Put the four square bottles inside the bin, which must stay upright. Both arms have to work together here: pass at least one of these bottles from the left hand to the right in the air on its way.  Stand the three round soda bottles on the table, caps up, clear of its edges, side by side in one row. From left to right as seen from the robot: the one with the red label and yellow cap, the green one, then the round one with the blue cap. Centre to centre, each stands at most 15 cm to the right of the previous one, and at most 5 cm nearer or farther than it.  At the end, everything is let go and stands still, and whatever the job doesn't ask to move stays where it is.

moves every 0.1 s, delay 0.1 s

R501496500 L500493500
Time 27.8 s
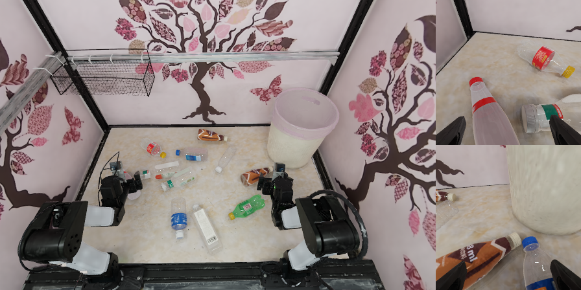C551 R560700374501536593600504497090 L401700374483540590598499518089

R501492500499500500500 L500486500
R499478501501500500500 L501476501500501500500
R496462503505500499500 L502466504500502501500
R488453508509500500500 L505469508498507502500
R481453510510500500500 L507479508494510504500
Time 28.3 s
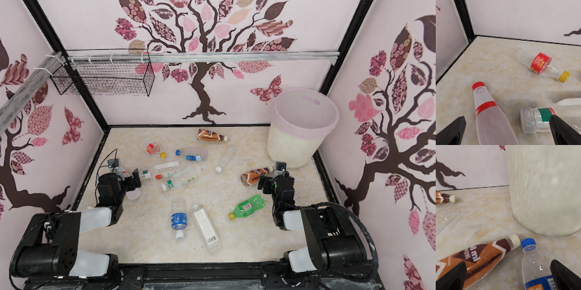C551 R560694373501534594600504497090 L402693374484539590598499518089

R477458510509500500500 L509489507491513505500
R485470508507502500500 L507497504491511504500
R482473511502504505500 L510495505492514505500
R476475515498505510500 L512494507492517505500
R475476515497504511500 L512491508493516505500
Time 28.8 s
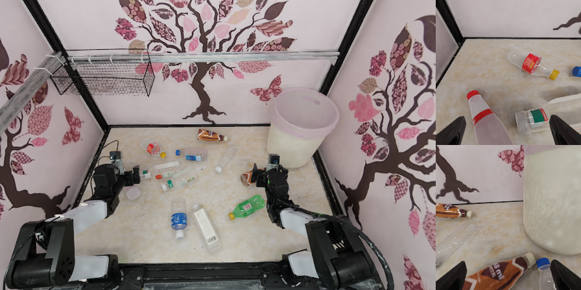C551 R550684376498529596600504501090 L404689377493547588600504505089

R474485515492506514500 L513492509492519506500
R475500513485507516500 L516498508490522506500
R470509512480507517500 L517503509488525507500
R468513510478508518500 L518506508487526506500
R469517505477509517500 L519507505487527506500
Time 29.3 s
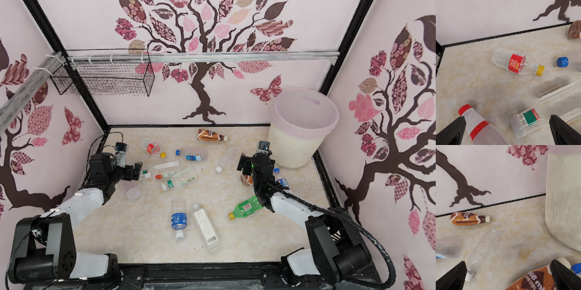C551 R536678383494539592598521497090 L408686382509555583598510482089

R469518503476509517500 L519507503488528506500
R469518500475509517500 L519508501488529505500
R468517499475510517500 L519509500489529505500
R466516496475509517500 L519510498489529504500
R463516494475509516500 L519510496489530503500
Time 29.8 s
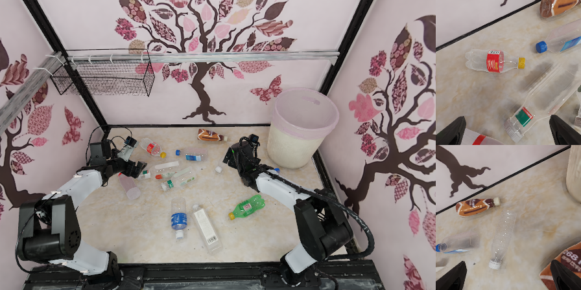C551 R522682387491561579591538481090 L413688386528568568587513452089

R463516492474509516500 L519510495489530502500
R462515490474510515500 L518510494490530502500
R462514488474510515500 L518510492490530501500
R462514486474510514500 L518511490490530500500
R461514485473511514500 L519511489490530499500
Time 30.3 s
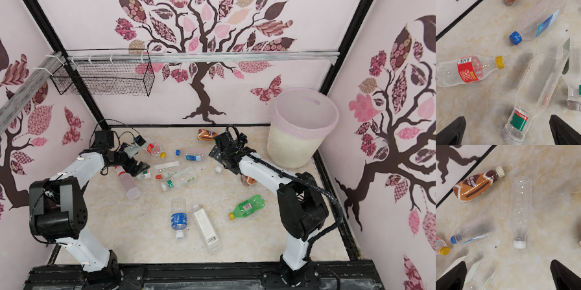C551 R507686387484578560580546461090 L418692389543576548565510425089

R461513484473511514500 L519511486490530499500
R461513483473511513500 L519510484490529498500
R461514481472511512500 L519509483490527497500
R462514480472511512500 L517507483491523497500
R465515480474510510500 L516505483492519496500
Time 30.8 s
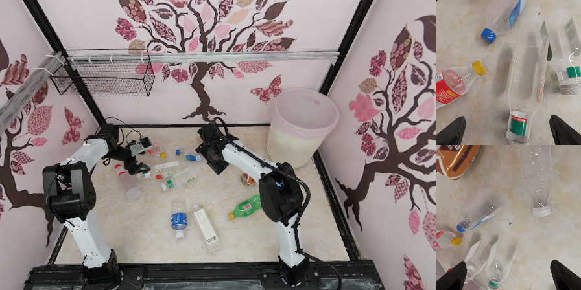C551 R490689386475589539565545439090 L422696390552581526538505408089

R474513480478508507500 L513503484494514496500
R479512482481507505500 L511500487495509495500
R483510484484506504500 L509499489496506495500
R484509487486506504500 L509498492496504495500
R486508488488505503500 L508498494496503495500
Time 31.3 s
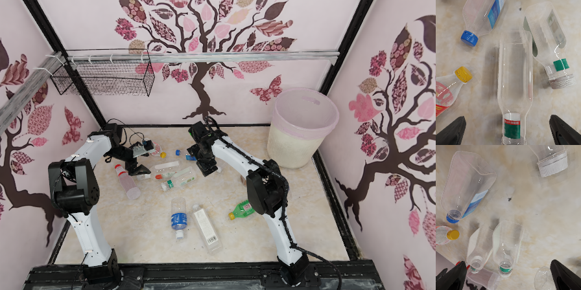C551 R480693383468592522555537425090 L424697387554582517526502404089

R490507490490504502500 L508498495496502495500
R491506491491503501500 L507499495497501496500
R492506492492502501500 L505499495498501497500
R491507493492502501500 L503499497
R491508491492502501500
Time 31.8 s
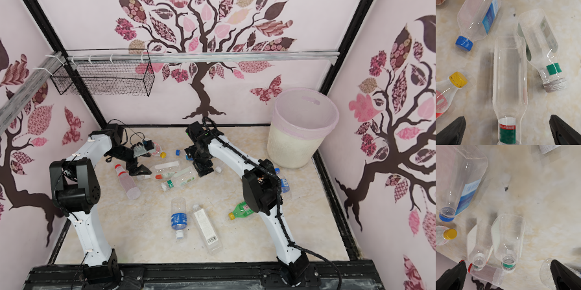C551 R476694382465592516550532420090 L426697386558580513524499403089

R492508492493502500500
R494506492494501500500
R497504494495501499500
R498503494496501499500
R499503495497500499500
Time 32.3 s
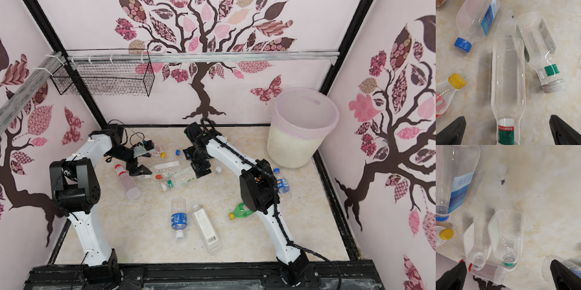C551 R474695381464592512548530418090 L426697386559580513524498403089

R500503495497500499500
R500504495497500498500
R500503496
R500503497
R500502497
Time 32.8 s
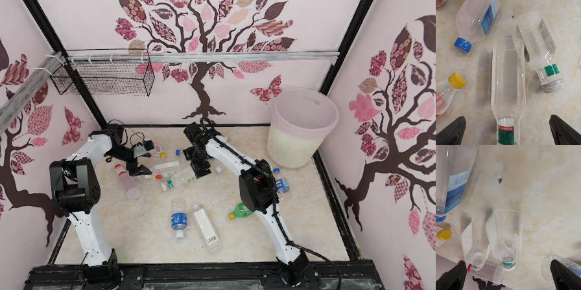C551 R474696380465593510548528417090 L426697386559580513524498403089

hold
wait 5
R497500503501499501500
R494501504501497501500
R490513507501497501500
R487526508500496500500
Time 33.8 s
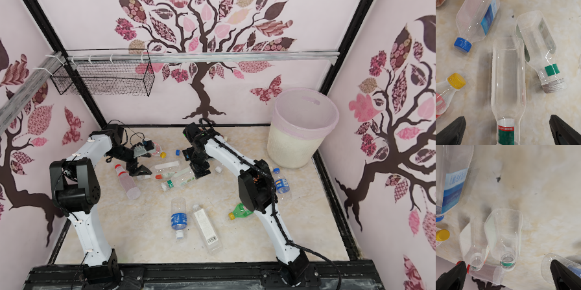C551 R473696380465593510549527417090 L426697386559580513524498403089

R487535506500496500500
R487538507500497500500
R488531507502497501500
R489526507502498502500
R491521506502498502500
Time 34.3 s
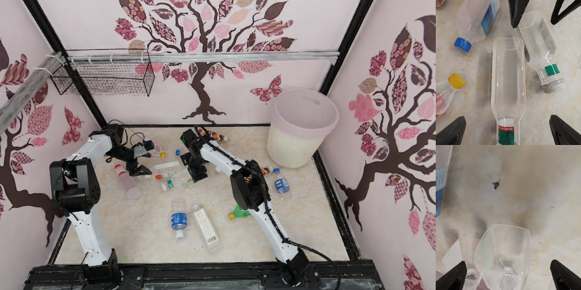C551 R469709382466594508550525417090 L426697386559580513524498403089

R493519505
R496514502
R498510501
R498506500
R499505499
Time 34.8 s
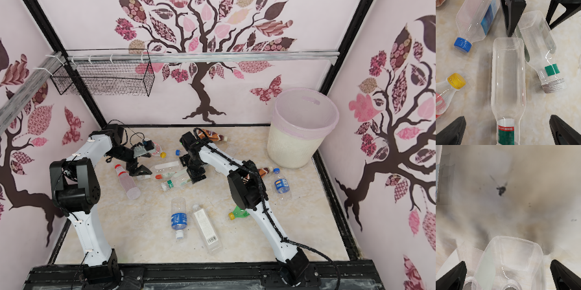C551 R467713384465593509550527418090 L426697386559580513524498403089

R499505499500499500483
R499505499500499500483
R500505498500499500490
R501505498
R501504498
